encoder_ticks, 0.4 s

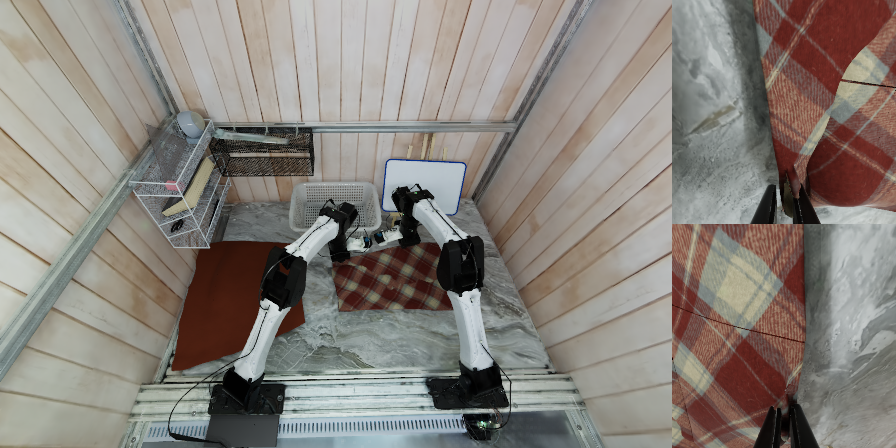R joints 14 140 129 -77 3 -85, 469 -200 67, 3 -4 -100, 99 14 2, 9. L joints -30 143 129 -71 3 51, 428 35 47, 5 -9 -99, -99 -14 -4, 9. Camera -112 58 902, 64 -1 -77, -2 -100 -1
2207,3644,3519,1167,2081,1085,9,1707,3673,3520,1239,2086,2628,9

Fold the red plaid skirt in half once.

2205,3646,3504,1165,2093,1082,7,1712,3684,3524,1230,2090,2635,8
